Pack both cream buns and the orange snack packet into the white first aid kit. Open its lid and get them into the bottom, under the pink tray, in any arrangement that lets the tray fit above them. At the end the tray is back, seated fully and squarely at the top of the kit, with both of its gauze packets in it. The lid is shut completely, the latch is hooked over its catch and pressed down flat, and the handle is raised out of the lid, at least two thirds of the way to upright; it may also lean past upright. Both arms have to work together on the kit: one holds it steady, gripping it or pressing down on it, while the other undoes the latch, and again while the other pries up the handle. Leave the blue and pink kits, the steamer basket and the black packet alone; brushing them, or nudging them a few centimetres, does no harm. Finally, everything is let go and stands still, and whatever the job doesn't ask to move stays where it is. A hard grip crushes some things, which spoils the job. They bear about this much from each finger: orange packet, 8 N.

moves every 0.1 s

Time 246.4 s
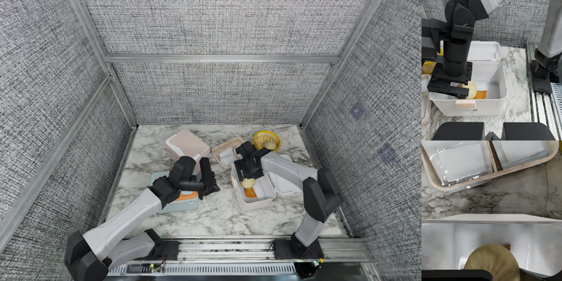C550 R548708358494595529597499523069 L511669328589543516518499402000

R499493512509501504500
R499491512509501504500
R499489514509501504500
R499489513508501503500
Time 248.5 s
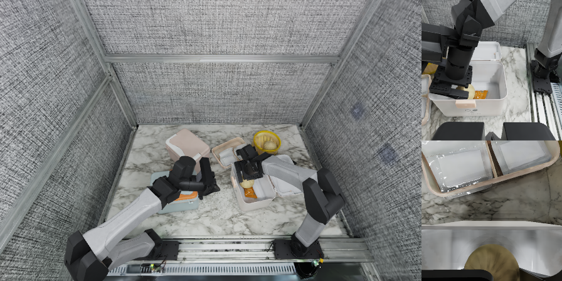C550 R547711360491593536597500522069 L511669328589543516518499402000

R499497503
R499498503
R499498502
R499498502
R499498502
R499498502
R499498502
R498498502
R498498502
R498498502
R498498502
R499498502
R498498502501500500514
R499499501500500500506
hold
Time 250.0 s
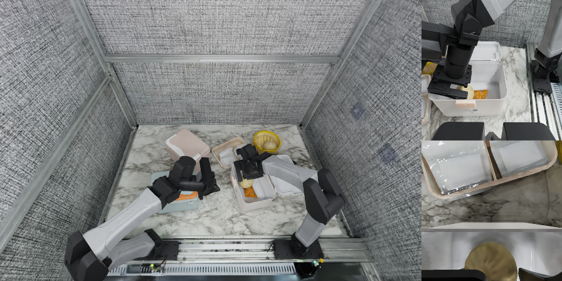C550 R547710361491592537598500522074 L511669328589543516518499402000

hold
hold
R500501499
R500501499
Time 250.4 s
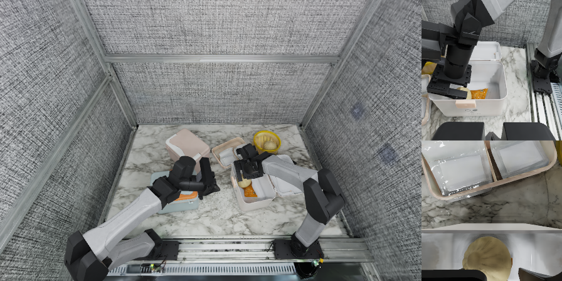C550 R547710361491592537598500522074 L511669328589543516518499402000

R500502499
R500490498
R500477498
R499466502
R497460504503500502500
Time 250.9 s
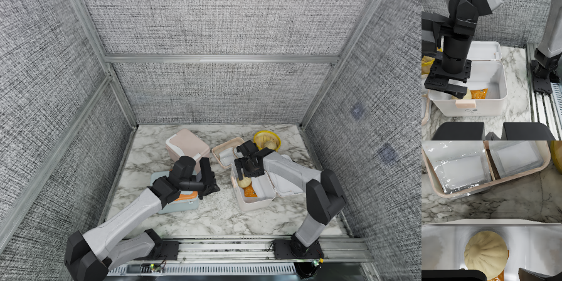C550 R548704360493594534597499522074 L511669328589543516518499402000

R497471504503500502500
R498486503503500502500
R499497500
R501501498
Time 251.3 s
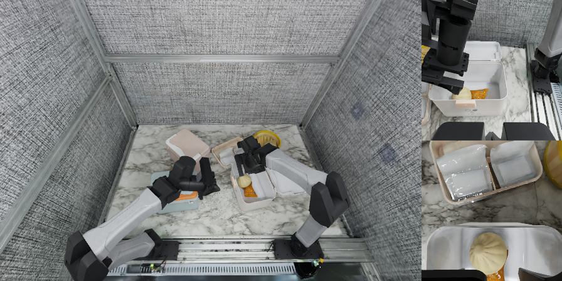C550 R547698361491592537598500522074 L511669328589543516518499402000

R501501498
R501501498
R501501498
R501501498
R501502498
R501503498
R501504498
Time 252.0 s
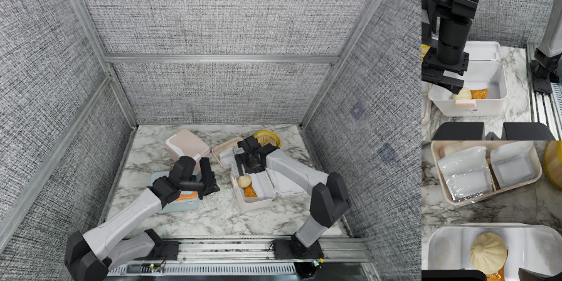C550 R547697361491592538598501522074 L511669328589543516518499402000

R501503498
R500502499
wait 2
R500479499
R500457500
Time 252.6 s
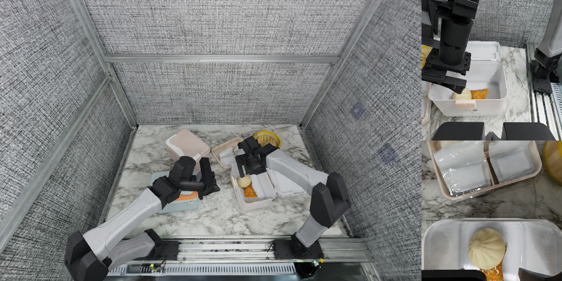C550 R549696358493594534597499522074 L511669328589543516518499402000

R503439513502499502500
R503431529507497505500
R514453535505496504500
R520477537502494502500
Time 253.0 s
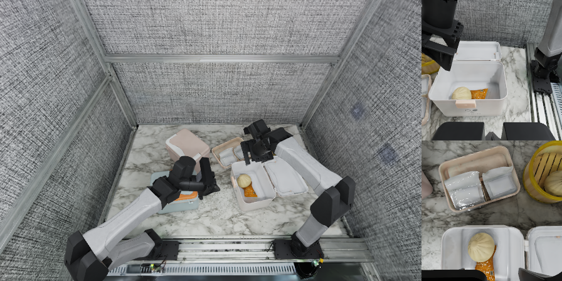C550 R553676366491591540598500521074 L511669328589543516518499402000

R522497536499493500500
R515505527497493499500
R515504526498492500500
R517503530499492501500
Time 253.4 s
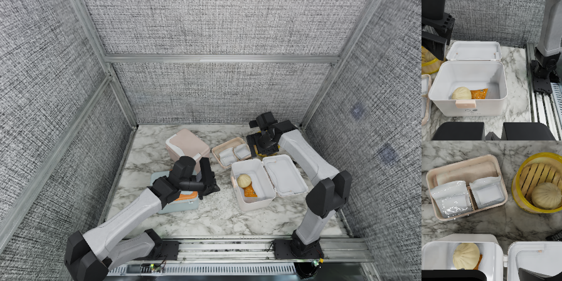C550 R561676375491592539597499524074 L511669328589543516518499402000

R522504535499493501500
R517505528499494501500
R516507528499494501500
R517506530500493502500
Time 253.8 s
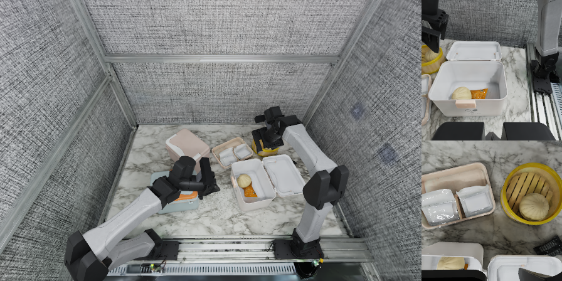C550 R568677384490591539596499527074 L511669328589543516518499402000

R522506536500494502500
R518507528500494502500
R518508528500494502500
R518507531501493502500
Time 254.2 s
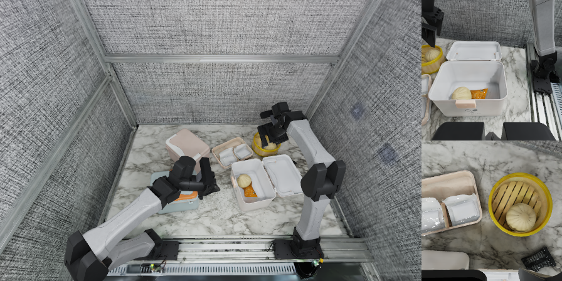C550 R576678393489591540596499529074 L511669328589543516518499402000

R523508536502493502500
R519509528501494502500
R518513527500493502500
R518515529500493502500
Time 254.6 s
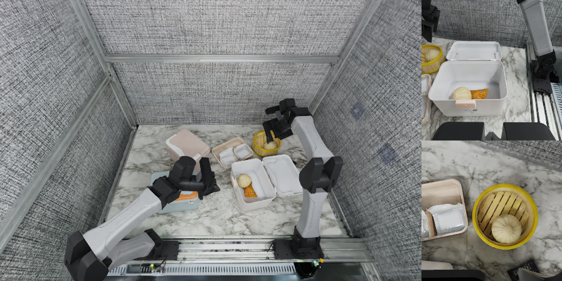C550 R584680402487590542595499532074 L511669328589543516518499402000

R520518532501493503500
R519518525500494502500
R512521518499494502500
R505521514499494502500
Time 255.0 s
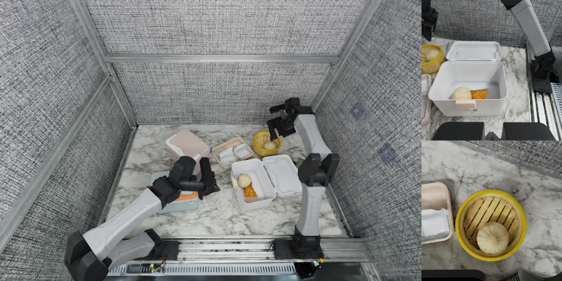C550 R591685408485590542594499535074 L511669328589543516518499402000

R502522513499494502500
R502521513499495502500
R503520511499497502500
R503517511500497502500
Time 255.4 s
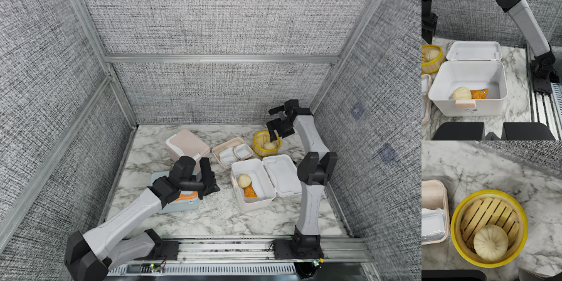C550 R592689411484590541592499538074 L511669328589543516518499402000

R503516510500498502500
R502518507498497502500
R502521506497498502500
R502522506497498502500
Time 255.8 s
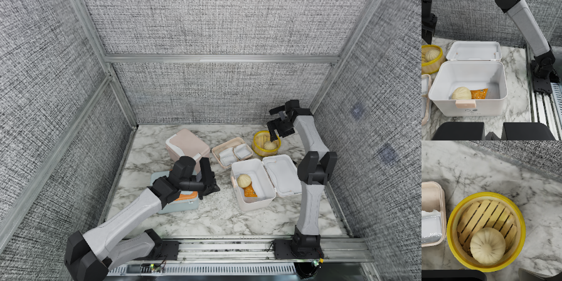C550 R593690412483589542592499539074 L511669328589543516518499402000

R501518505497498502500
R500515504498498502500
R499514504498498502500
R499513503498498502500
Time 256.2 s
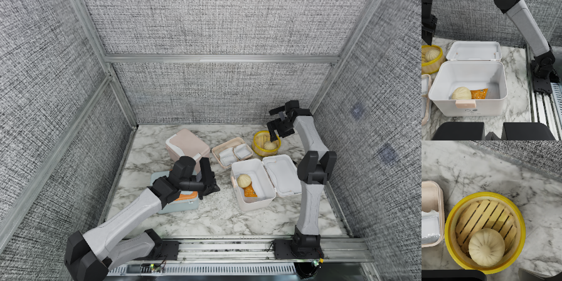C550 R593691413483589542592499539074 L511669328589543516518499402000

R499513503498499502500
R499513503498499502500
R500511503498499502500
R500507502
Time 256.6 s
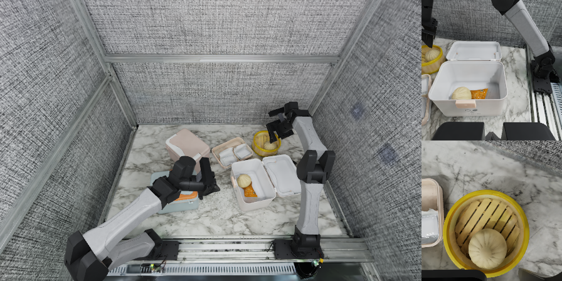C550 R593695413481590539592502540074 L511669328589543516518499402000

R500500502
R500495502
R500493502
R500495501
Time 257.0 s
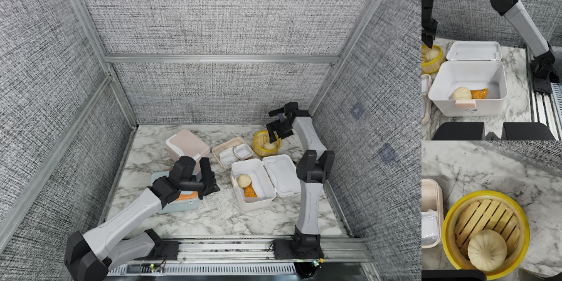C550 R593695413480590540591502540074 L511669328589543516518499402000

R500497500
hold
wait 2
R495509503498499499500
R491518507497498498500
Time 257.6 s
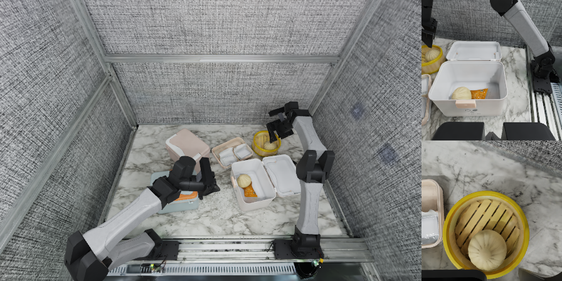C550 R593695414480590540591502540074 L511669328589543516518499402000

R488528510496497498500
R487534508495497497500
R488527504496498497500
R492522502498498497500
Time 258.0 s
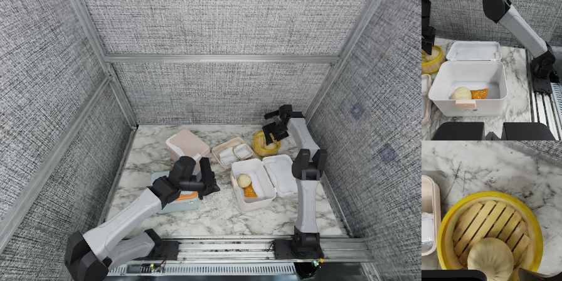C550 R590703416479591536590504543074 L511669328589543516518499402000

R497518502
R499519499
R499520493496500498500
R499515496
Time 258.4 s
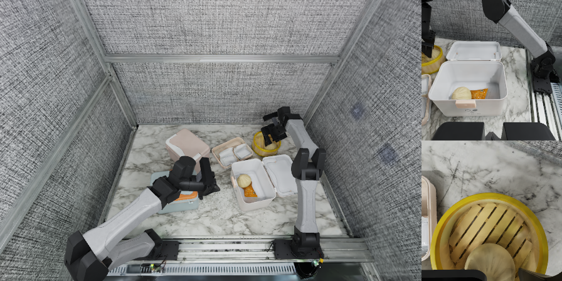C550 R590707417479591536590503543074 L511669328589543516518499402000

R499515495
R500514495
R500512495
R500511496
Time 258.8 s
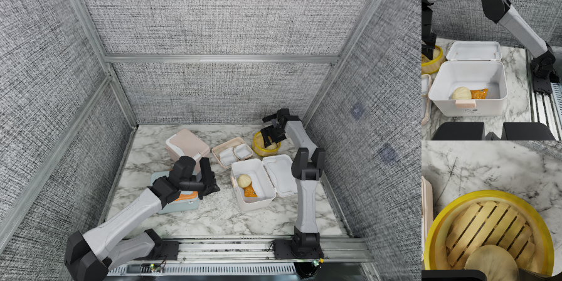C550 R590710417479591536590504543074 L511669328589543516518499402000

R500513495
R500511494
R500507494499500497500
R500504493498500497500
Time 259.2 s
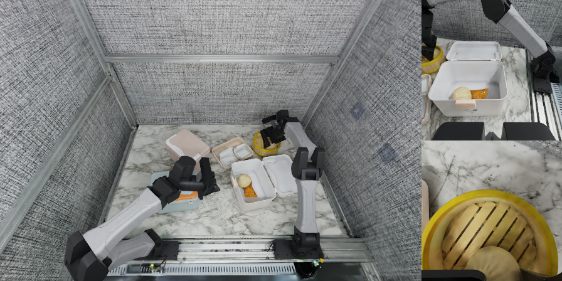C550 R590713418479591536590503543074 L511669328589543516518499402000

R500503492498500497495
R499502493498500498495
R499502493498500498492
R499501494499500498493
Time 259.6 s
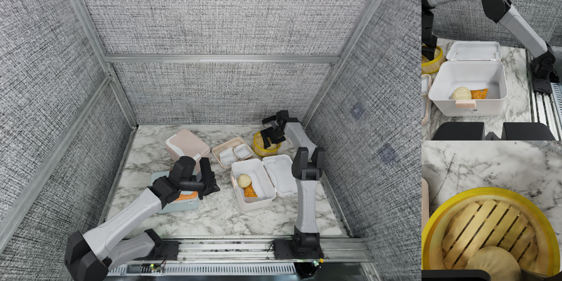C550 R590713417479591536590503543070 L511669328589543516518499402000

R499501496499500498494
R499501498499500498495
R500501499500500499495
R500501500500500500495
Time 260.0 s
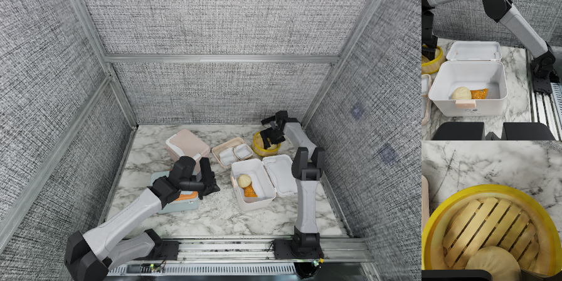C550 R590713416481592535590502543069 L511669328589543516518499402000

R500501499500500500506
hold
R500500500
hold
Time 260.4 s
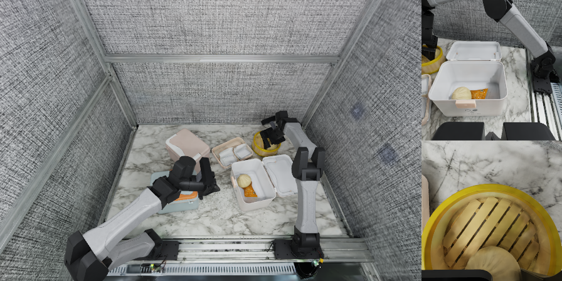C550 R590713416481592535590502543069 L511669328589543516518499402000

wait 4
R498495508
R496489516
R495478523506500501500
R495472524512500501500
